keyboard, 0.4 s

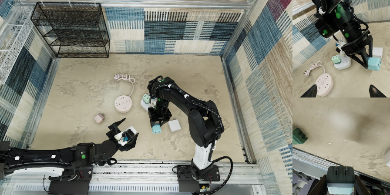R 54 841 308, -17 90 -40, 95 26 18, 39. L -68 744 258, 56 31 77, 65 42 -64, 80. Camera 938, 1 88 48, 100 -1 0

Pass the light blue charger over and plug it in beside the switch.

R> a29 r18 w10 k8 e12 j7 x39
